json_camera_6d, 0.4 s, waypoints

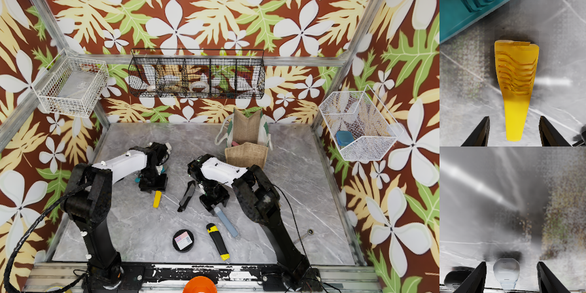R -6 257 907, 22 79 58, 80 -48 36, 53. L -269 192 944, -2 66 75, 100 1 2, 51. Camera 886, 0 -63 -78
{"right": {"position": [-0.006, 0.257, 0.907], "rotation": [-0.557, -0.384, 0.736, 0.802, -0.479, 0.357], "gripper": 0.053}, "left": {"position": [-0.269, 0.192, 0.944], "rotation": [-0.003, -0.748, 0.663, 1.000, 0.011, 0.017], "gripper": 0.051}}

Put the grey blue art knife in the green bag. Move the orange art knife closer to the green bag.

{"right": {"position": [-0.007, 0.263, 0.910], "rotation": [-0.556, -0.356, 0.751, 0.801, -0.471, 0.369], "gripper": 0.054}, "left": {"position": [-0.267, 0.198, 0.963], "rotation": [0.016, -0.765, 0.644, 1.000, 0.019, -0.002], "gripper": 0.052}}
